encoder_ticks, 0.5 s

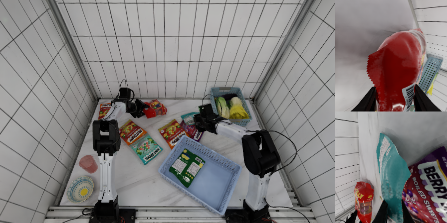R joints 22 114 78 -12 2 92, 486 -111 78, 63 23 -74, -70 -25 -67, 16. L joints -1 139 118 -36 35 -52, 580 199 73, 43 -58 -69, 47 -51 72, 47. Camera -126 55 890, 65 0 -76, 0 -100 0
2299,3340,2936,1909,2070,3095,16,2034,3633,3388,1637,2442,1454,47

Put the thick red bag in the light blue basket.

2299,3303,2935,1923,2073,3099,0,2033,3599,3388,1648,2463,1455,3
